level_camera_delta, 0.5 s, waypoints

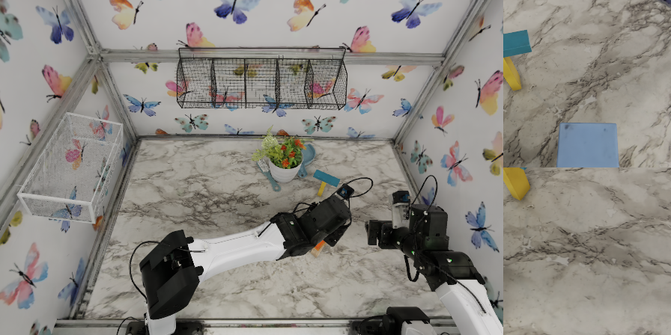R 386 703 350, 0 70 71, 100 0 0, 88. L 234 666 357, 58 58 57, 71 -1 -71, 28. Camera 885, 1 79 62, 100 -2 0

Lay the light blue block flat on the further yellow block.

R500500500500500500501 L503510507500499500472
